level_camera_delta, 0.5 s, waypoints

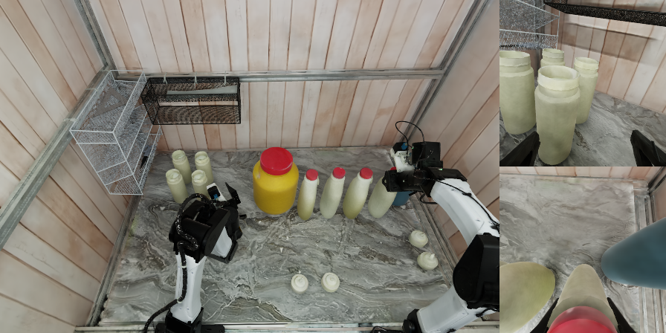R 445 729 562, -2 79 61, 100 -1 5, 42. L -149 802 586, -39 -1 92, 91 -17 39, 90. Camera 911, -2 75 66, 100 3 0

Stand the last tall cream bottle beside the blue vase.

R494505505500498503458 L480560483476488509500
